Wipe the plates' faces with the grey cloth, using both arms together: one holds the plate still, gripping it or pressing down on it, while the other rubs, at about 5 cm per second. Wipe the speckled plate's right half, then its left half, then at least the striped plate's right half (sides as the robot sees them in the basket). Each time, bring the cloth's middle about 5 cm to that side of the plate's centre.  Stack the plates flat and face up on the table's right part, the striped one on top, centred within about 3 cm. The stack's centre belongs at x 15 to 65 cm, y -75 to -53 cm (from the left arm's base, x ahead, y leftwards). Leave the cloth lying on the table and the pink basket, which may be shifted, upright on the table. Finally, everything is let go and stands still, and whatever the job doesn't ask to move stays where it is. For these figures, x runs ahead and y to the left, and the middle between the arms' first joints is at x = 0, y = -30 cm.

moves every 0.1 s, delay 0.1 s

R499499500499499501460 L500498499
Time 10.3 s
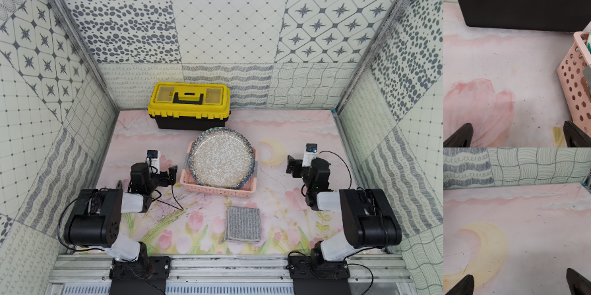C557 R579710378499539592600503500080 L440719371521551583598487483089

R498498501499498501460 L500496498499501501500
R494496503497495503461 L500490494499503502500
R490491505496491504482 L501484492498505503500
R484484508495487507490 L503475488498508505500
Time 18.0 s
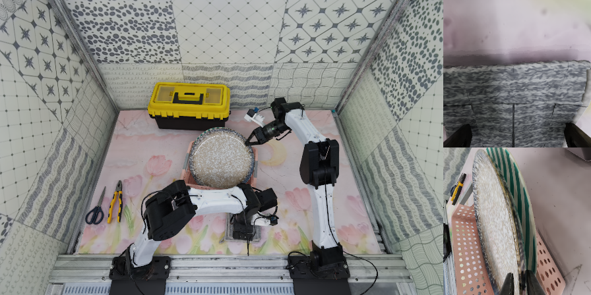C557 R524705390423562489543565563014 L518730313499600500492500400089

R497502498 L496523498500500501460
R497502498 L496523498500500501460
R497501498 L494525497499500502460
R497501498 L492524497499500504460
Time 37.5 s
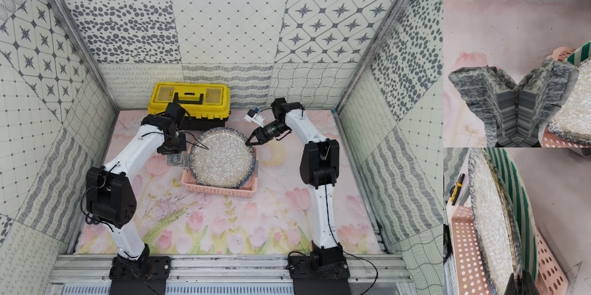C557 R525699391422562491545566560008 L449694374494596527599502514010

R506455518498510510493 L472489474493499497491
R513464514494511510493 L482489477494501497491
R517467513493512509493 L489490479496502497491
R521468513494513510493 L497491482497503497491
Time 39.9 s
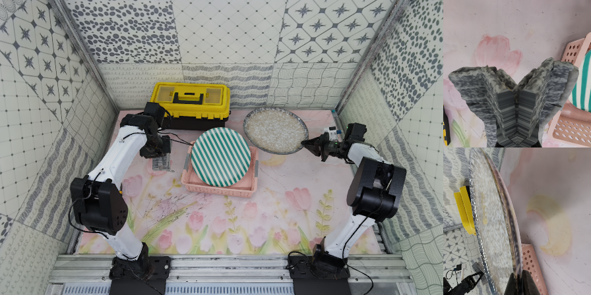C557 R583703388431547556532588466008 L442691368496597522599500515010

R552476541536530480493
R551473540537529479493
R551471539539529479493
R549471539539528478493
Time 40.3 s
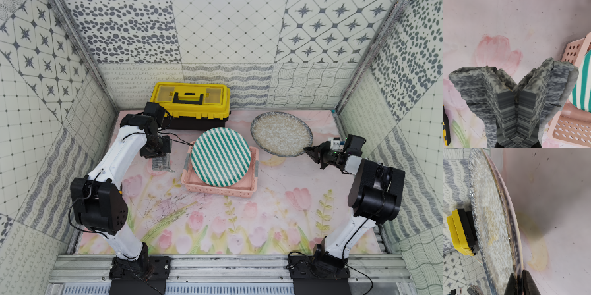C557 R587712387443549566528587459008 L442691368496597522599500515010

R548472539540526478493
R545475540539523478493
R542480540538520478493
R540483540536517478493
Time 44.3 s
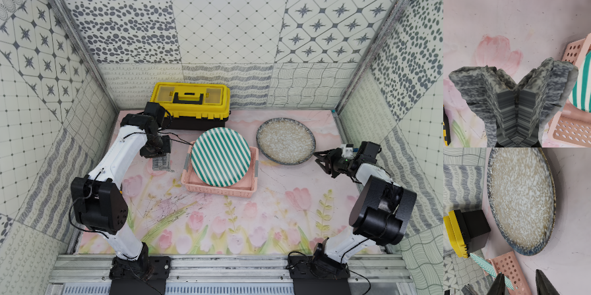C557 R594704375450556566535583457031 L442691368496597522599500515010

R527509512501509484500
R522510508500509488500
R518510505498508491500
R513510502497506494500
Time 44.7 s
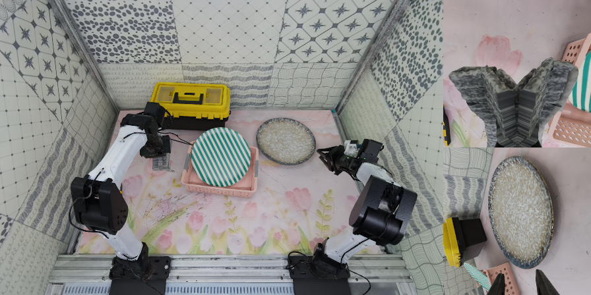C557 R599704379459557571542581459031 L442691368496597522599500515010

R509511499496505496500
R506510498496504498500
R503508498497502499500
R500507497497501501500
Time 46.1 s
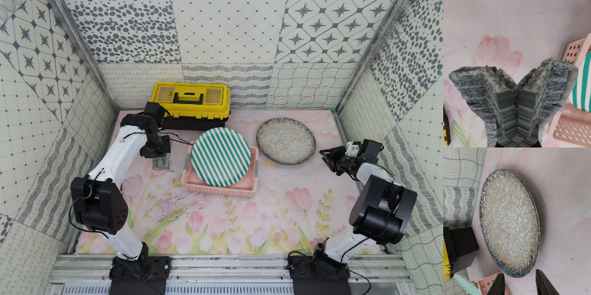C557 R601707378463561570543578454031 L442691368496597522599500515010

hold
R493498502502496500500
R489498504503493500500
R481497506505488501500
R475495509507484500500
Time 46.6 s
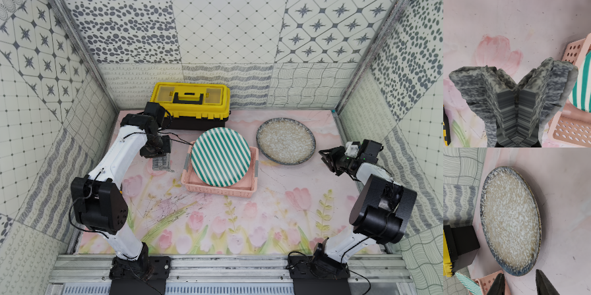C557 R598708378458560568543579457031 L442691368496597522599500515010

R467492512510479500500
R464487515512476499500
R462484517514474500500
R459484516514473500500
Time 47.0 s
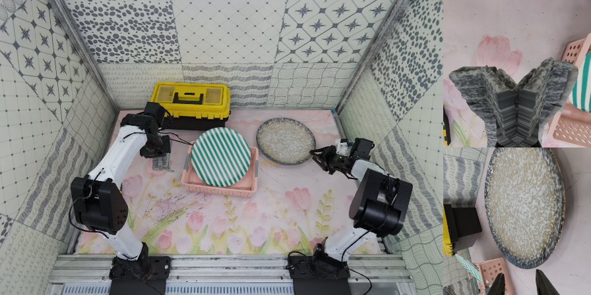C557 R589708381445555563548582469031 L442691368496597522599500515010

R456486514513472501500
R454487513512471502500
R454488512512471502500
R454488511511471503500
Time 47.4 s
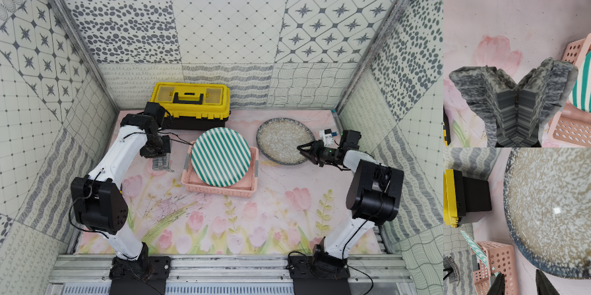C557 R576706386428548550551585490031 L442691368496597522599500515010

R453489509511471503500
R453490508510471504500
R453490506511472505500
R454491504511472506500
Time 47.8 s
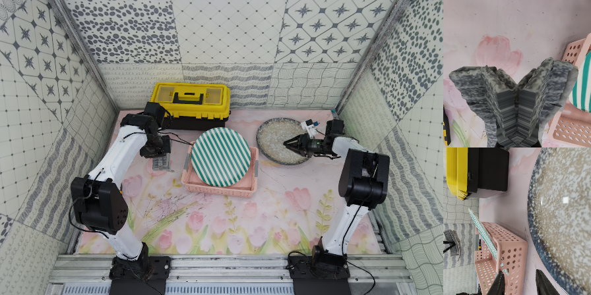C557 R561705391415543532548587512031 L442691368496597522599500515010

R456491502512474507500
R457491502512474508500
R459490500512476508500
R463490499512479508500
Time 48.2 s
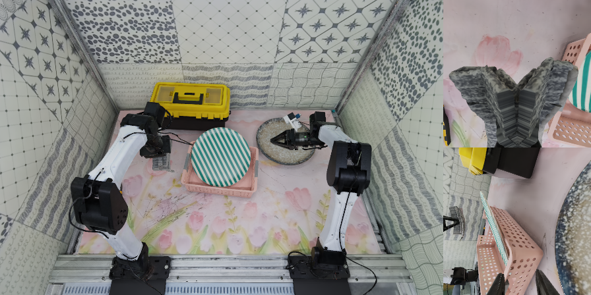C557 R548705395408536513538586534031 L442691368496597522599500515010

R473491495509485507500
R478491494507488507500
R481492496507490507500
R481493499507490507500
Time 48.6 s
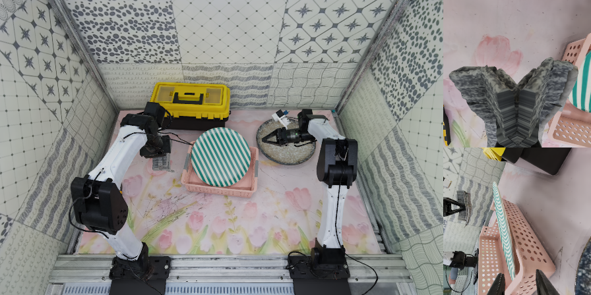C557 R541704395405531503529584545031 L442691368496597522599500515010

R484494498505493505500
R485494497504494505500
R488493496503495504500
R488493498503495504500
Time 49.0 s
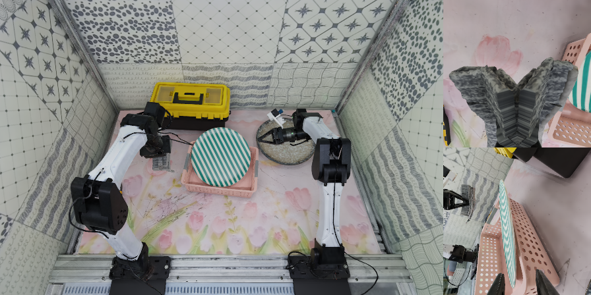C557 R537704395404528499524583551031 L442691368496597522599500515010

R487495499503495504500
R489496497502496504500
R489497497501496503500
R489497497500496503500
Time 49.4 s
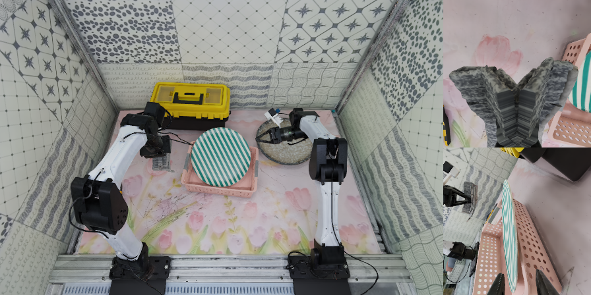C557 R535704395404527496521582554031 L442691368496597522599500515010

R491496498500497503500
R493496497499498503500
R495495496499499502500
R496495497
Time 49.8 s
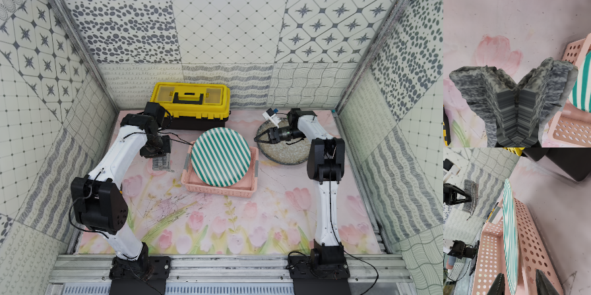C557 R534704395404527495519581555032 L442691368496597522599500515010

R496496497
R496495497
R496495498
R497496498
R499497498
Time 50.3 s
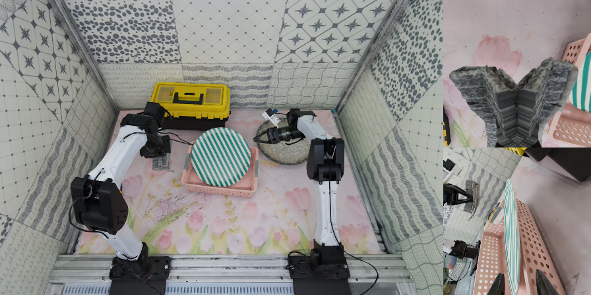C557 R533704395403525494518582555032 L442691369496597522599500515010

R500497499
R500498499
hold
hold
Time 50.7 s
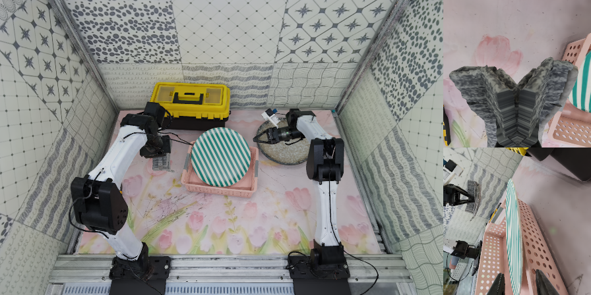C557 R532704394403525494518583553032 L442691369496597522599500515010

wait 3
R500498500
R501498500
R500498500
R500498500
R501498501
R500497501
R500497501
R500497501
R500497501
R493497499501498500500 L503501500
R486498498500497500500 L507501501
R480501497500496498500 L517502502502502500491
R477506496499495496500 L527503504503503500491
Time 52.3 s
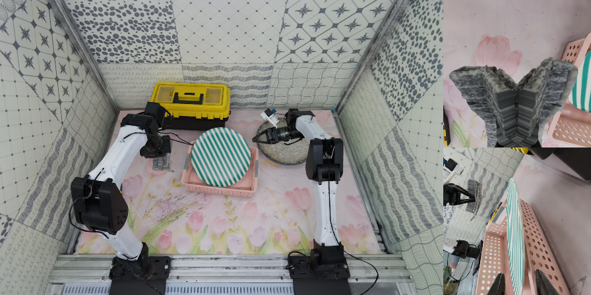C557 R530703394403525492516582554032 L443691368496597522599501514010

R478510498499496495500 L537504505505503500491
R481513501500497493500 L541506508506503500491
R485517503499499492500 L543506509506502500491
R487518503499499491500 L543507510506502500491
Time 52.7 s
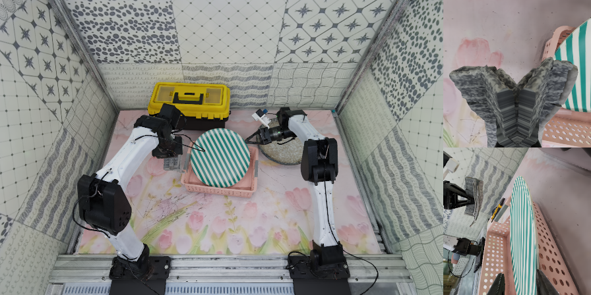C557 R523704392405527487516582555032 L456692369498596526600500507010

R489516503500499492500 L542506511507501500491
R492514502500499494500 L543503513509501499491
R496512504500500495488 L543501514510501499491
R499511505500501496488 L544500515509502499491
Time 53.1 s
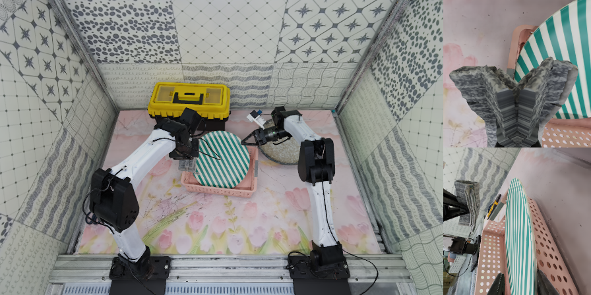C557 R520705392406531485519582555024 L472695370499595532600501501010

R500510505500501497492 L544502515509502499491
R500509504 L544504515509502499491
R502510504500501496480 L542509513509502499491
R504512504500501495480 L542511513509501499491
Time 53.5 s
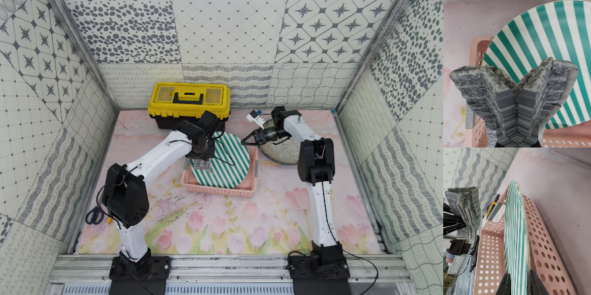C557 R520706392407533486520581555006 L484697372501593537600501496010

R504510503500501495494 L541514513509501499491
R503508503501501497500 L541515514509501499491
R503507503 L535517515508501499491
R502507503 L529518516507501499491
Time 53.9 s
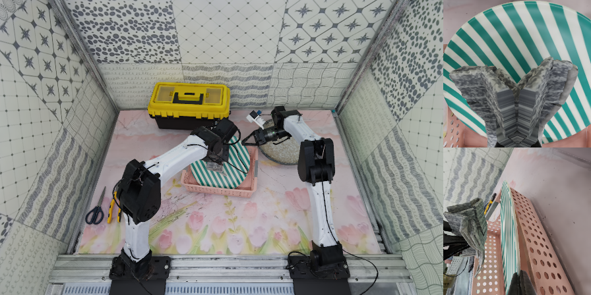C557 R520707392407535486522582553003 L498705374502591541600502492010

R502507503 L518511514506499498491
R502506503 L511512514505499498491
R502506502 L508512513505499498491
R502505501 L506516512504499499491
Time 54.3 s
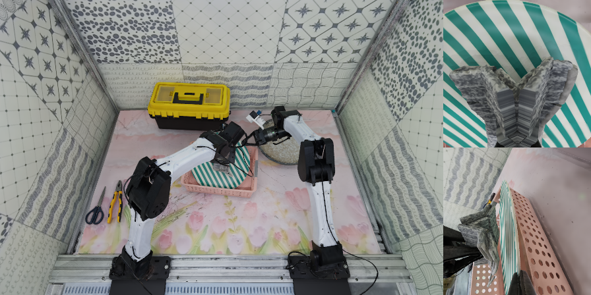C557 R520708393408536487523581554003 L501708377503590544600501491010

R502504501 L503515509
R501502501 L500517507
L499516505
L498517505
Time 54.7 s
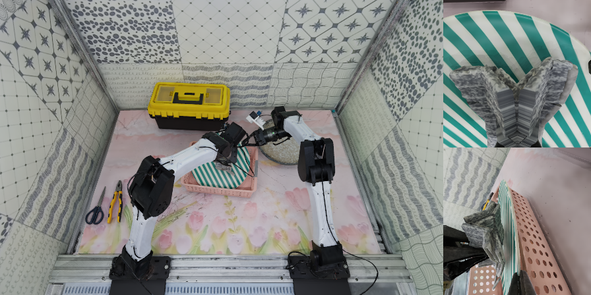C557 R520708393408536487524581554003 L503711379504589546600500491010

L498518504
L498518504
L498518503
L497518503
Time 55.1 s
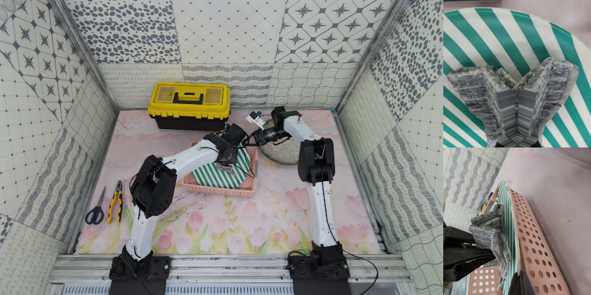C557 R520708393408536487524581554003 L503713380504589546600500492010

L496517502
L496515502
L496515501
L496515501
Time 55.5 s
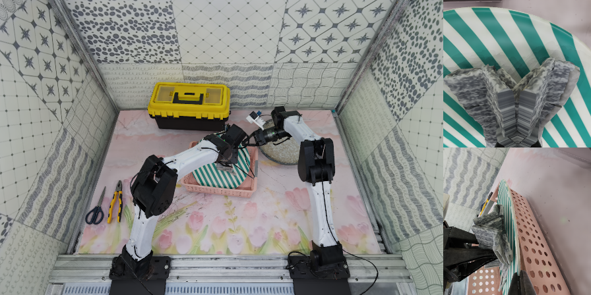C557 R521708393408536487524581554003 L503713380504588546600499492010

L496515501
L496515501
L496514501
L496513501
L496512500
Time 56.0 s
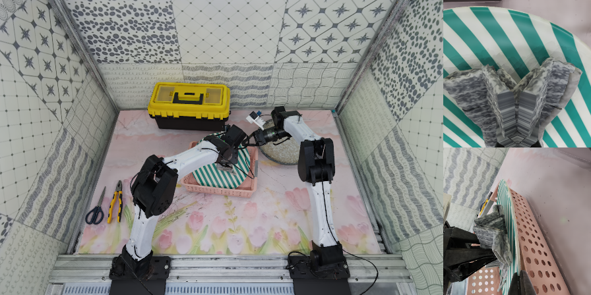C557 R521709393408537487524580554003 L504714380505588547600499491010

L496512500
L496512500
L508512498
L520512496
L523512493
L522512491
R497499498 L517515482497500498491
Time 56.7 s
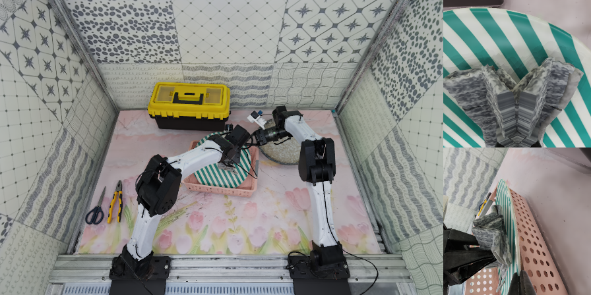C557 R522709394408537488525580555003 L506714381500587549600504493010

R496499498 L514518476496500497491
R496499498 L509520472496501497491
R496499498 L505521468494502497491
R496499498 L504521466493502498491
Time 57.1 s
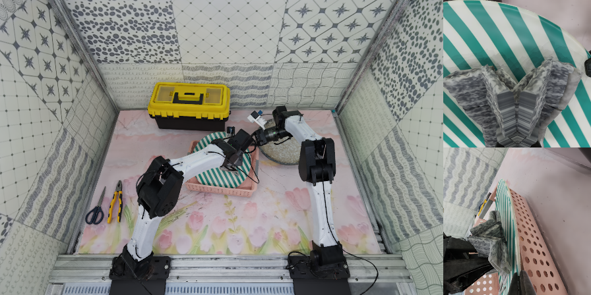C557 R522709394408537488525580555003 L507715378501584554600502494010

R496499498 L503520467492502499491
R497499498 L504520467491502500491
R497499498 L504519467491502500491
R497499498 L506511481491501500491
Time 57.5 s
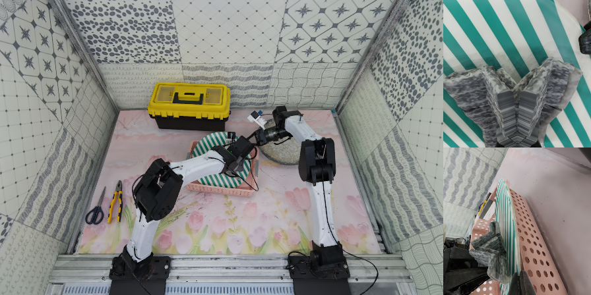C557 R522709394408537488525579555003 L509717374502584554600501494010

R497499498 L507503494491501501491
R497499498 L505498503492501501491
R498499499 L503495508493502500491
R498499498 L503494509494502498491
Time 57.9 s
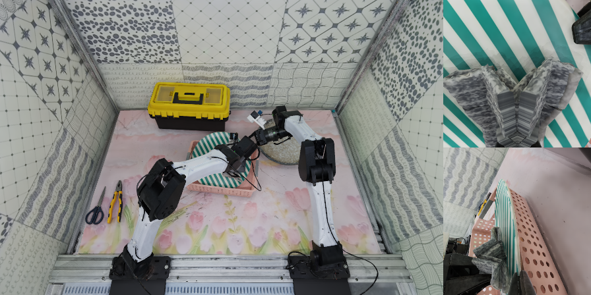C557 R521709394408537488525579556003 L510717374501588548600503493010

R498499498 L503491512496501498491
R499499498 L502489515
R500499498 L500489516
R500500498 L496495506
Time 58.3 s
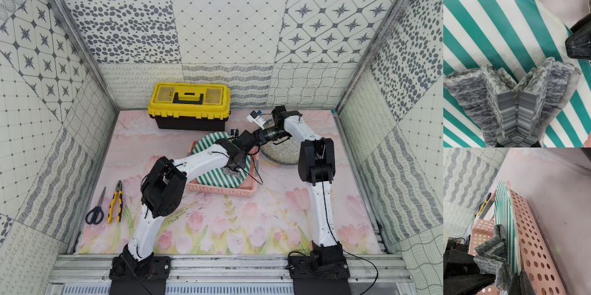C557 R521709394408537488524579557003 L510715377501589546600503492010

L493500496
R501500498 L493505487
R501500498 L494508479
R502500499 L496509476
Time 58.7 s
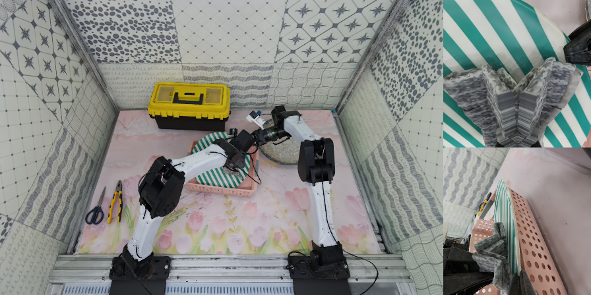C557 R520709393408537488524579557003 L510715377505587549600499492010

R503500499 L496511474
R503500499 L496512473496500502491
R502500499 L497512473495500502491
R502500499 L500509478495500502491
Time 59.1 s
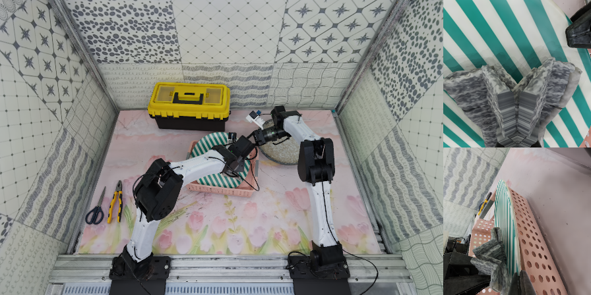C557 R520709393408537488524579557003 L509717373504586551600499492010

R502500499 L503505484494500502491
R502500499 L502499496494500502491
R502500499 L502494507495500501491
R502500499 L502492510495501501491
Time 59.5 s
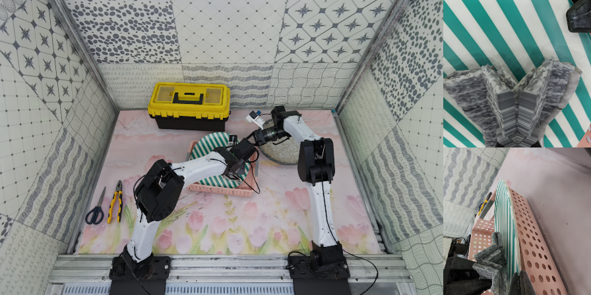C557 R520709393408537488524579557003 L510717372502587549600502493010

R502500499 L503490511497501499491
R502500499 L501489514
R502500499 L500490511
R502500499 L501490512
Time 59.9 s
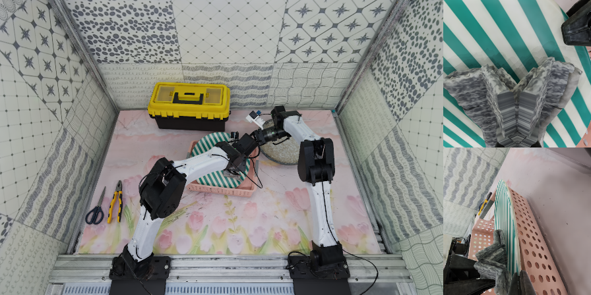C557 R520709393408537488524579557003 L510716374502589546600502492010

L501490512
L501489513
L500489513
L499490513
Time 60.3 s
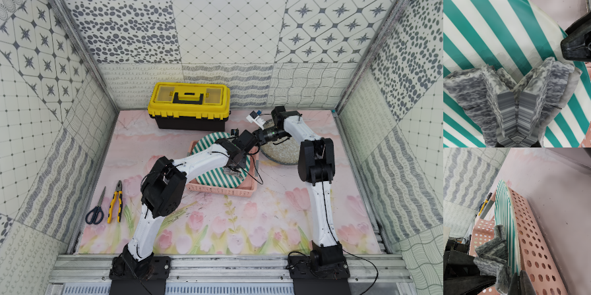C557 R521709393408536488524579556003 L511715376502589545600502491010

L498489514
L498489514
L498489513
L498490512502498498491
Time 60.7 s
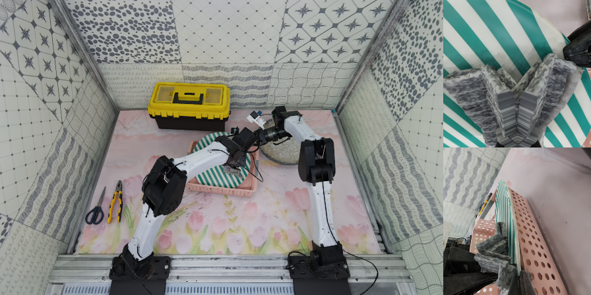C557 R521709393408536488524579556002 L510715377502590544599503490010

L499490512503498498491
L499490512503498498491
L500500500500500500491
L500500500
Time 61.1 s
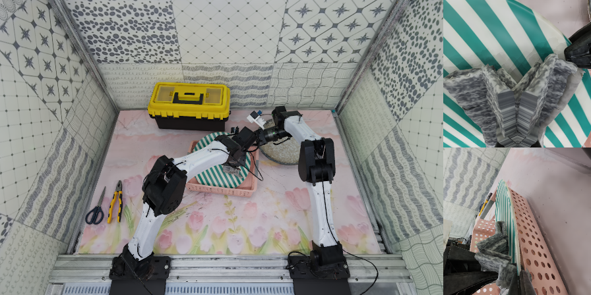C557 R521709393408536488524580556002 L510715378502590543599503490010

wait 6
L498497500
L496495499499499500491
L490487498498499500491
L484479497496499500491
L476471496494499500491
L469464494493498501491
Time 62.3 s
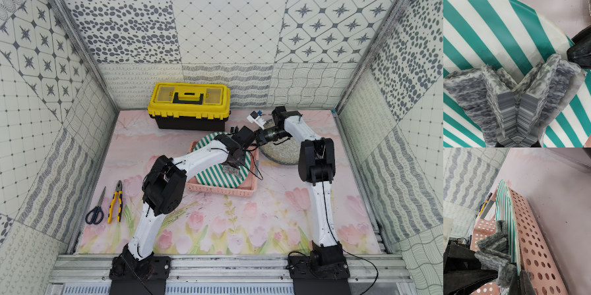C557 R521709393408536488524580555002 L508715378501591541600503491010

L466457491493500500491
R499500502 L469454485493502500491
R499500505504500500498 L471452481492504499491
R499500506504500500498 L471452479492505498491
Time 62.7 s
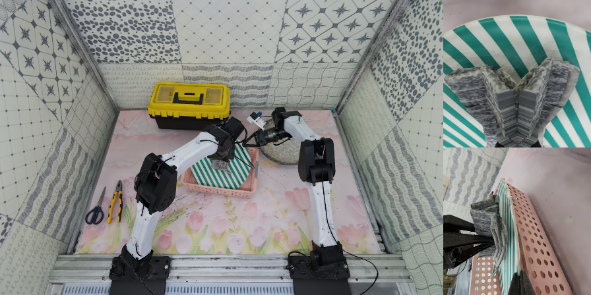C557 R521709392408536486524582552002 L495707379497594535600505495010

R499500506505500500498 L467455479491506498491
R499500506504500500498 L464458477490506499491
R500500506504500500498 L463461476490506499491
R501500505503500500498 L464463475490506498491
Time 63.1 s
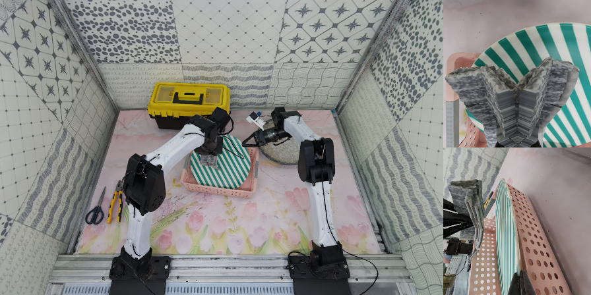C557 R520709392408536486524581553002 L482700379497596528600505494010

R501500504 L463466474490506498491
R501500504 L462469474491506498491
R504488513506502502498 L461474474491505498491
R507476521509504504498 L461479473490505498491
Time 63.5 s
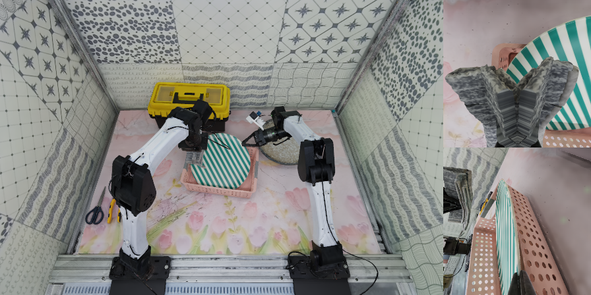C557 R520708393408537487524580555002 L470695378497597523600505494010

R509467521506506503498 L462486471489505499491
R509462516500507503498 L462491470489504499491
R514459510494509503498 L465496470489504499491
R519456504491510503498 L467498472490503498491
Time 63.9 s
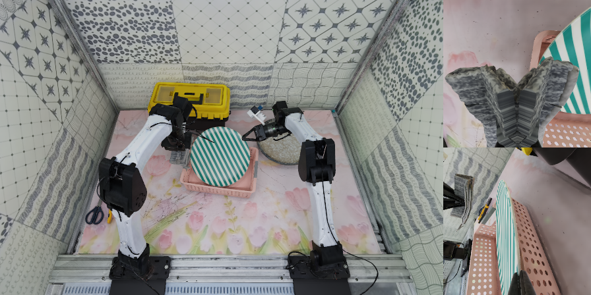C557 R522703398407537493527579555002 L453696374494599514600506496010

R526454499490512503498 L470502474491502498491
R531452494489512503498 L473505475492501497491
R536455491488514504498 L478510477493500496491
R539461491487514504498 L483512481495500495491
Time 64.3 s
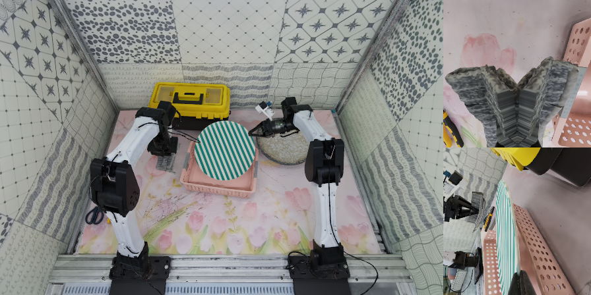C557 R531695398407536500533585541002 L441703370493600504600507499010

R542468489486516505498 L488515485496499494491
R543471491487517505498 L492517487497499494491
R544473492488518506498 L495519489498499494491
R544472495491519506498 L498523490498499494491
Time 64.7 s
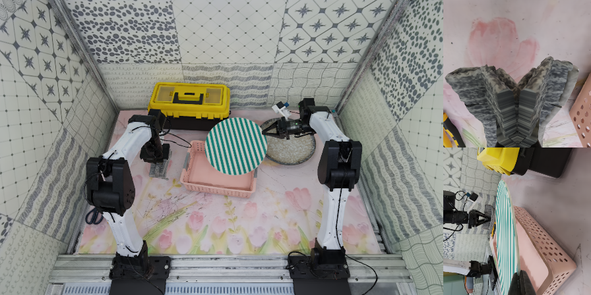C557 R544692395407537509538590522002 L435711368494600501600506503010

R544475498493520506498 L501526491499499494491
R544477499494522507498 L503528493499499494491
R544480502495523507498 L505531494499500494491
R545483505497524506498 L507532495499501495491
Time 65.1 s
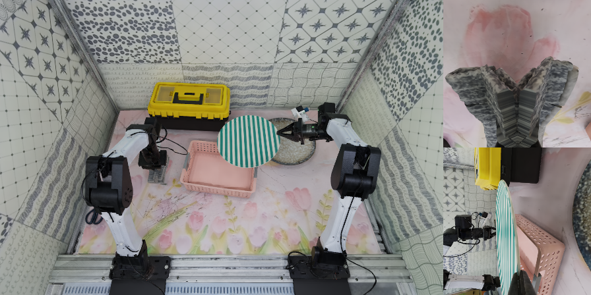C557 R558691393410536526537593501002 L432721367496600500600504506010

R545485509499524506498 L508528495499502495491
R546487510501525505498 L510524495499503496491
R547491512503527504498 L510515496499503496491
R548492513505528502498 L510509495498502496491
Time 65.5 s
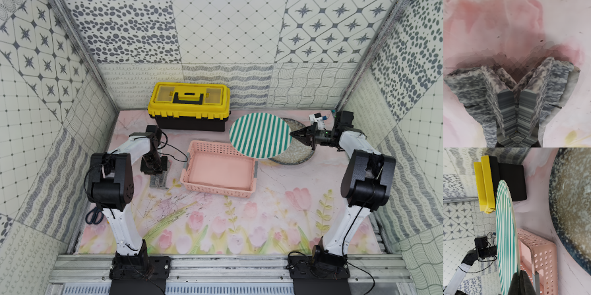C557 R571693394417533545530594484002 L432729367496600501600504506010

R547493515507529501498 L510507493497502496491
R547493516510529500498 L509507493497502496491
R545494515514528498498 L510507493497502496491
R543495515517527496498 L510507493497502496491
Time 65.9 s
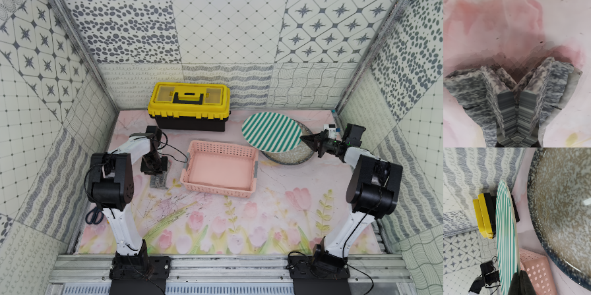C557 R584702394432533566519594473002 L432729367496600501600504506010

R539495514520524492498 L509507493497502496491
R536496513523522489498 L509507493497502496491
R531500512523518487498 L510507492497502496491
R528507511522516487498 L510507492497502496491
